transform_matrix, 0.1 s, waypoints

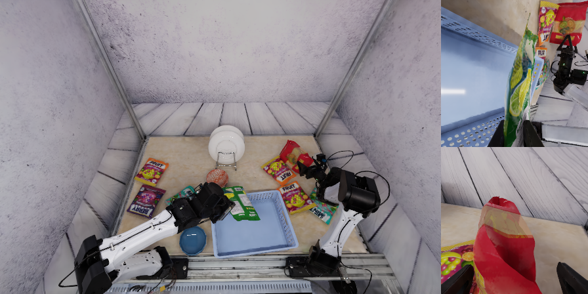R 472 -399 93, 95 28 -11, 28 -96 2, 86. L 185 27 185, 37 -64 -67, 36 -57 74, 14. Camera -125 68 900, 66 0 -75, -1 -100 -1
right matrix: 0.098 0.283 0.954 0.472 0.052 -0.959 0.279 -0.399 0.994 0.022 -0.109 0.093; gripper: 0.086
left matrix: 0.859 0.359 0.365 0.185 0.512 -0.568 -0.645 0.027 -0.024 0.740 -0.672 0.185; gripper: 0.014

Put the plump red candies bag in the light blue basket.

right matrix: 0.161 0.420 0.893 0.493 0.061 -0.907 0.416 -0.382 0.985 -0.012 -0.172 0.071; gripper: 0.076
left matrix: 0.886 0.303 0.352 0.167 0.464 -0.569 -0.679 -0.060 -0.006 0.764 -0.645 0.163; gripper: 0.000
